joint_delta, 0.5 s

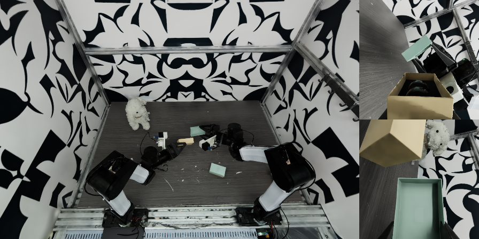R joints 19 98 41 41 -37 -85, 382 -63 154, 53 82 -22, 32 5 95, 50. L joints -30 96 20 75 26 -69, 296 42 146, 54 -84 -5, -26 -23 94, 46. Camera -124 65 886, 63 -1 -78, -1 -100 0

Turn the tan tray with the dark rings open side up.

R488514578225484558498 L525528520537577671498
